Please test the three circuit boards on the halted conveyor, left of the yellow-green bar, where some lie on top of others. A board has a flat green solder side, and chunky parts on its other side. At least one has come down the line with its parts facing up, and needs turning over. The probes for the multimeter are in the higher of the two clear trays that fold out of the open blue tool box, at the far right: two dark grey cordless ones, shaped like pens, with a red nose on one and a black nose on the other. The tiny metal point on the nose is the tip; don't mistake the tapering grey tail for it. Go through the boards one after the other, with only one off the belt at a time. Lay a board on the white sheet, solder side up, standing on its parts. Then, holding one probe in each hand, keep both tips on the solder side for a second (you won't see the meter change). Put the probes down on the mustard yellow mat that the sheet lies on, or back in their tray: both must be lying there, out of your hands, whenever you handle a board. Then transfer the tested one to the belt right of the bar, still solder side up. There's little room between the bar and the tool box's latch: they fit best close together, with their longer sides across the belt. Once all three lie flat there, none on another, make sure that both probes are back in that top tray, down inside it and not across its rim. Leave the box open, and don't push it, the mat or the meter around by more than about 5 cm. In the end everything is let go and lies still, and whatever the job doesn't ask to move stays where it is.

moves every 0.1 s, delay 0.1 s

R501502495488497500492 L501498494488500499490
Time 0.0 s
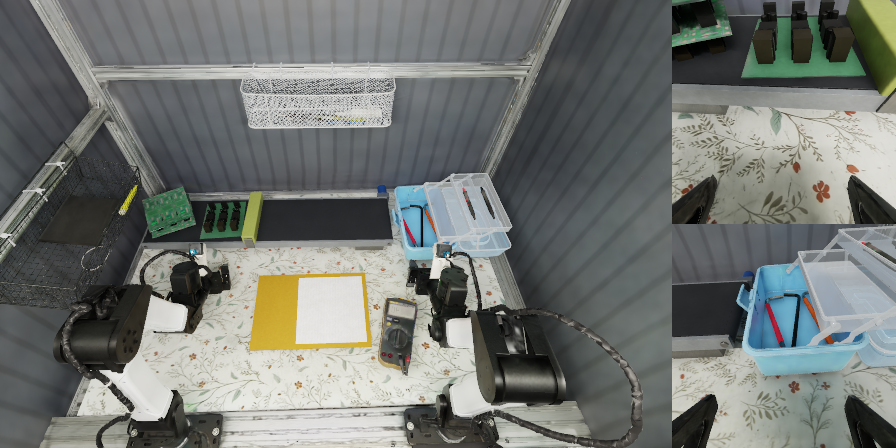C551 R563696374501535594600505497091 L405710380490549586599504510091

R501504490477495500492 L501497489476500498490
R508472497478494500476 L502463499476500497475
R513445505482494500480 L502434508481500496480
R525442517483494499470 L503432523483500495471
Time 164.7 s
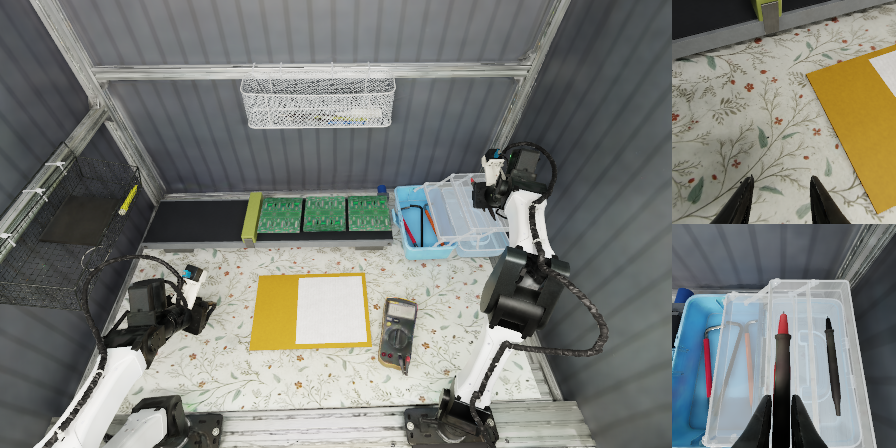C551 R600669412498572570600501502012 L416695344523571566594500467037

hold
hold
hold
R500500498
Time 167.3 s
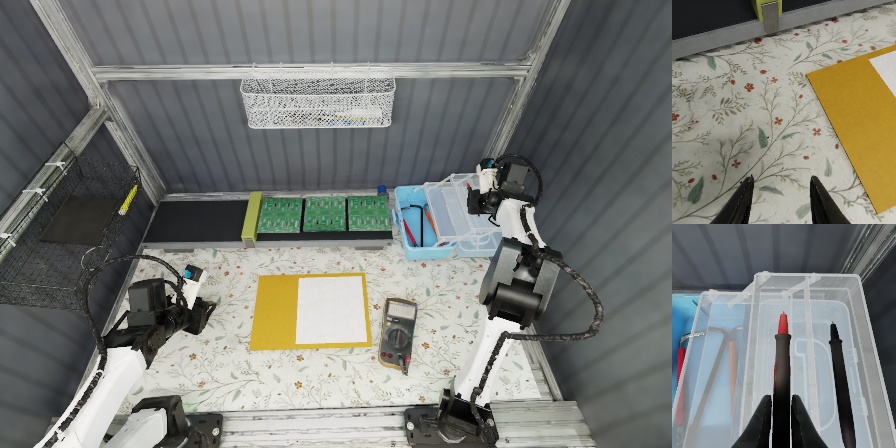C551 R602682419499569572600499502012 L416695344523571566594500467037

R501520502497500501490
R501512501
R501502501
R501497501
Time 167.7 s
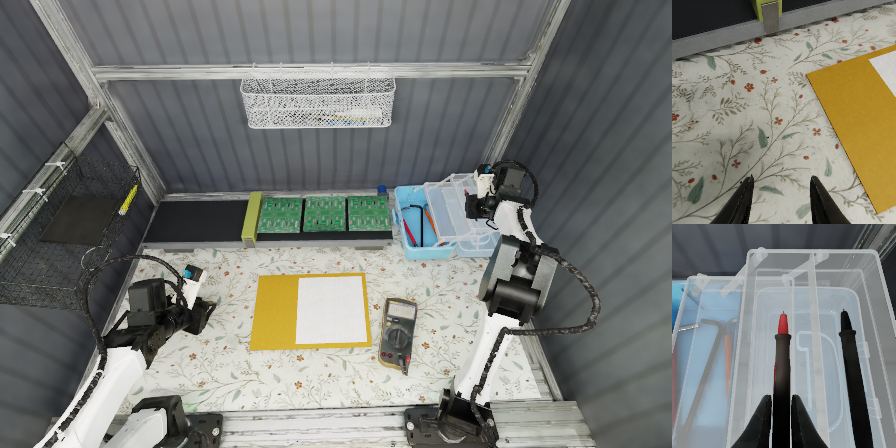C551 R602688419498571570600501502012 L416695344523571566594500467037

R501497501
R501498500
R500498500
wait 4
R500499500500500500514
R500499500500500500509
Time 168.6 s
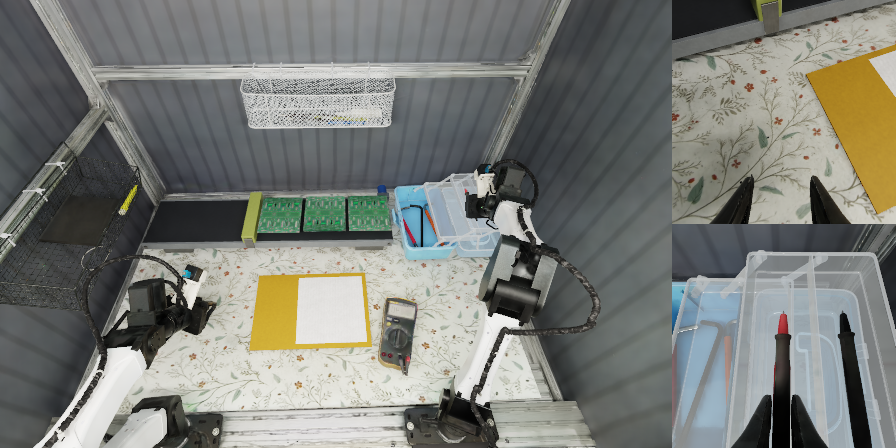C551 R603688420498571570600500502012 L416695344523571566594500467037

R500498500500500500507
hold
hold
hold
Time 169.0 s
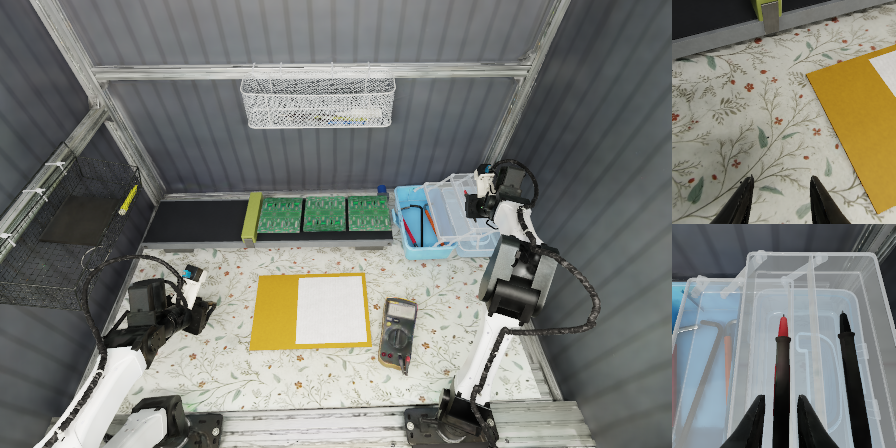C551 R603688420498571570600500502021 L416695344523571566594500467037

hold
R499489494497500501500
R497479489495499502500
R494464482496500501500
R492453476499500501500
R488452465501500500500
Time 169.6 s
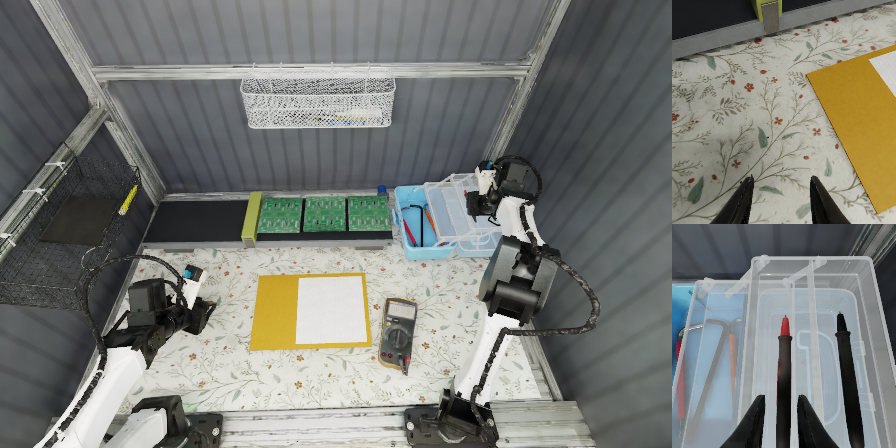C551 R602684418497573568600502502021 L416695344523571566594500467037

R485453459503500499500
R485464459503500500500
R488474466502500500500
R494488479
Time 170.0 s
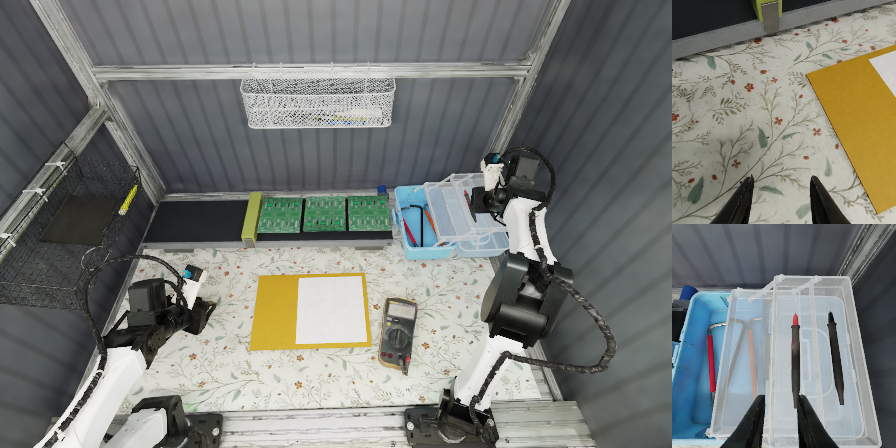C551 R598668407499569572600499502021 L416695344523571566594500467037

R497498488
R498504492
R499505493497500501500
R499505493
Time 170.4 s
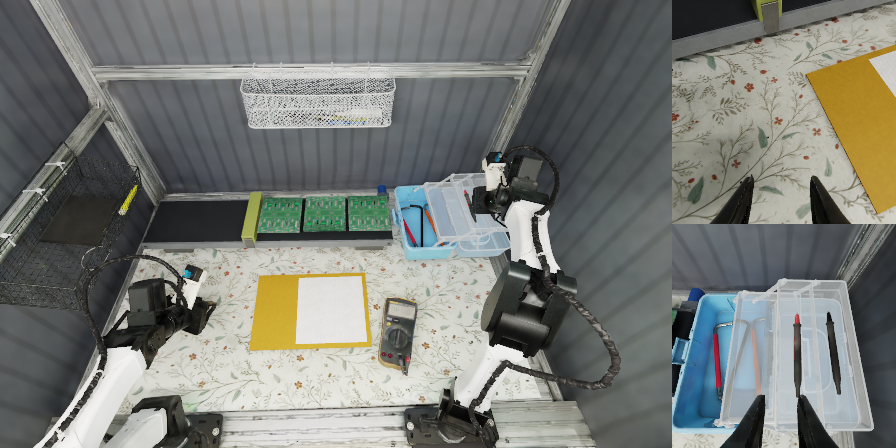C551 R597665405499568573600499502021 L416695344523571566594500467037

R499504493
R499503494
R499501496
R499498497
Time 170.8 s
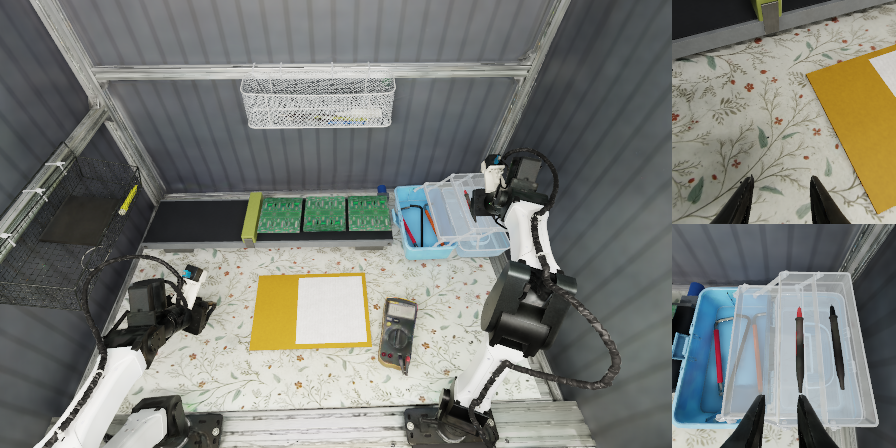C551 R596667404499570571600500502021 L416695344523571566594500467037

R500497499
R500497499
hold
hold
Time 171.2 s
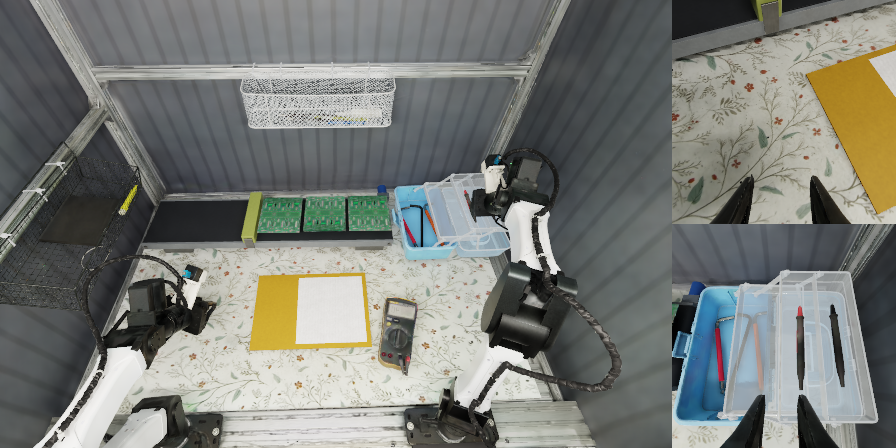C551 R596666403499570571600500502021 L416695344523571566594500467037

hold
hold
hold
hold
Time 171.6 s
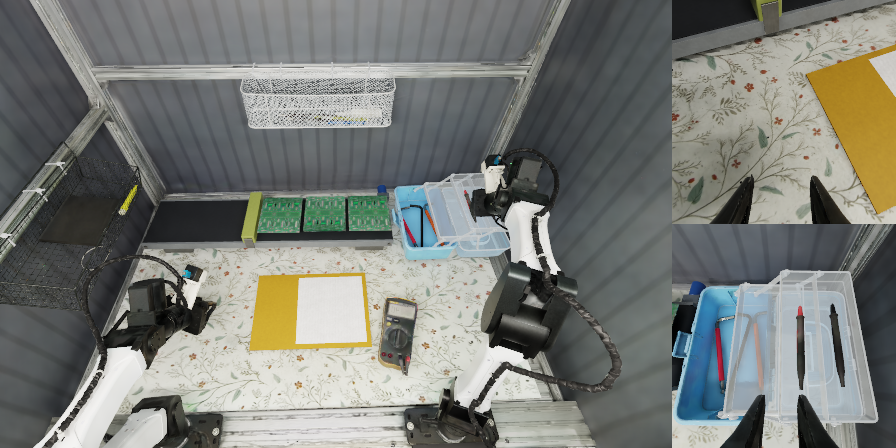C551 R596666403499570571600500502021 L416695344523571566594500467037

hold
hold
hold
hold
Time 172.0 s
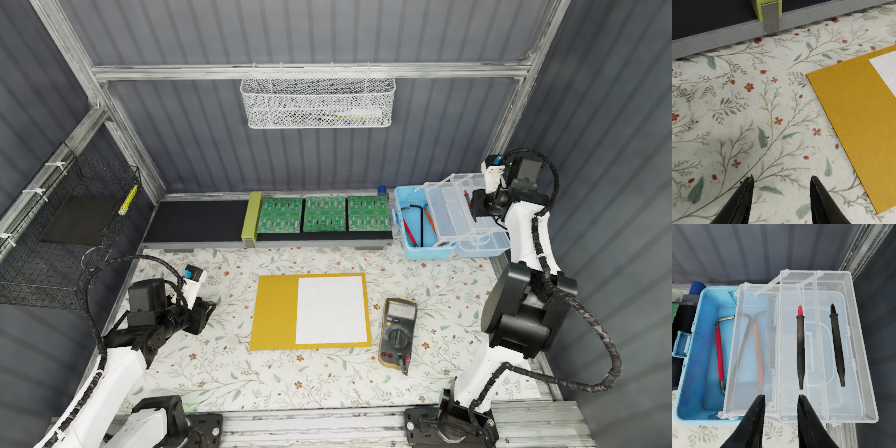C551 R596666403498570571600500502021 L416695344523571566594500467037

hold
hold
hold
hold
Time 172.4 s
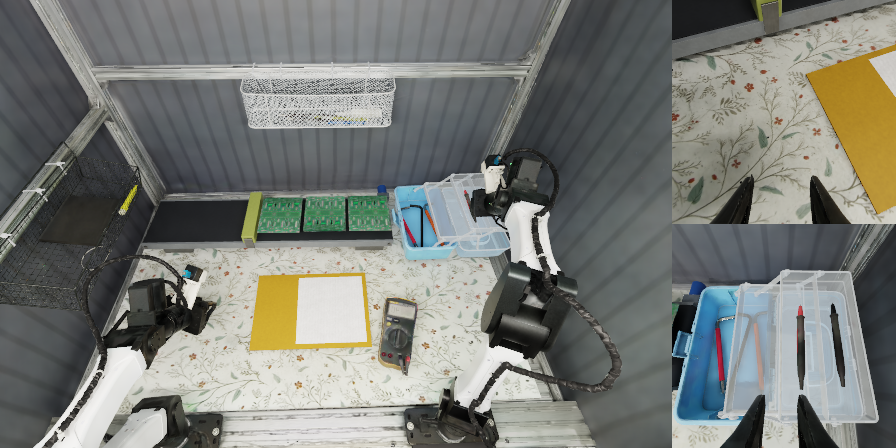C551 R596666403498570571600500502021 L416695344523571566594500467037

done
